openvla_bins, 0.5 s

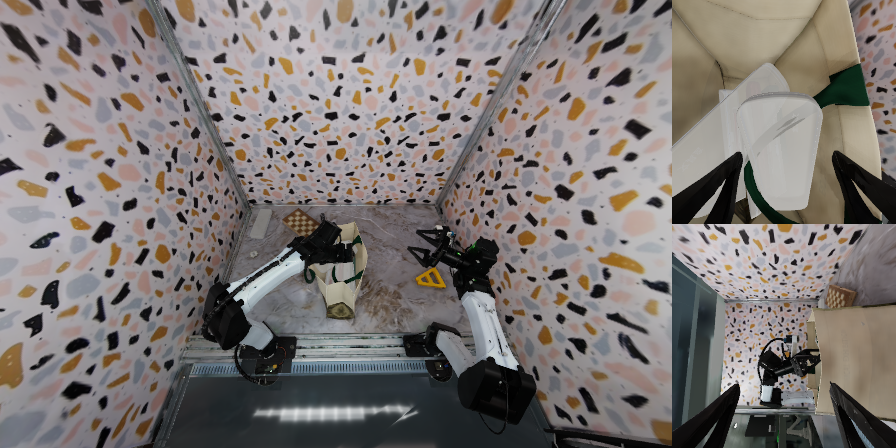R 269 60 684, -85 -40 33, -1 65 76, 93. L 24 122 785, 48 21 85, 88 -16 -45, 89. Camera 885, 1 -64 -77

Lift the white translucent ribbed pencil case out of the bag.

128 128 128 128 128 128 255 131 129 134 128 128 128 229
